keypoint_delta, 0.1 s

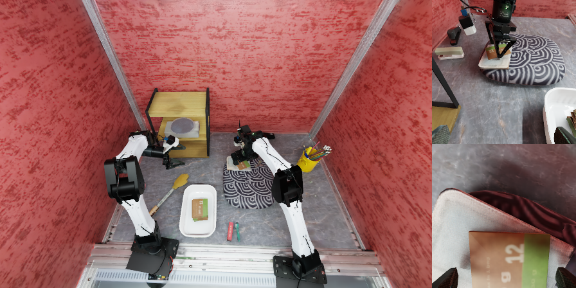R 138 801 562, -13 97 18, 91 5 40, 81. L -166 678 508, 93 36 9, 9 1 -100, 87. Camera 883, 0 76 65, 100 1 0

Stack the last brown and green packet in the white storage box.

R501506500504500500497501494 L500500500500500496500500504
